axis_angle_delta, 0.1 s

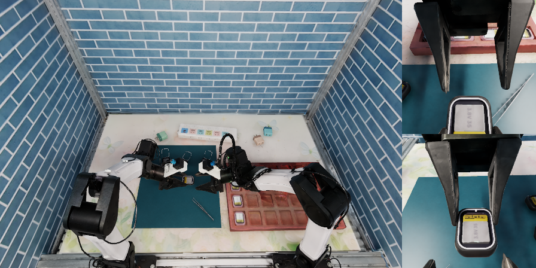R 279 54 104, -1 92 -39, 100 0 -1, 55. L 284 116 105, 0 -86 -51, -100 0 0, 36. Camera -121 65 881, 64 -2 -77, -1 -100 2

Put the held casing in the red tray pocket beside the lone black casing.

right position: 0.6 1.9 0.1; rotation: 0.34 -0.48 -0.81 1.7; gripper: 5.6
left position: 0.0 0.0 0.0; rotation: 0.35 0.94 0.02 0.1; gripper: 2.9
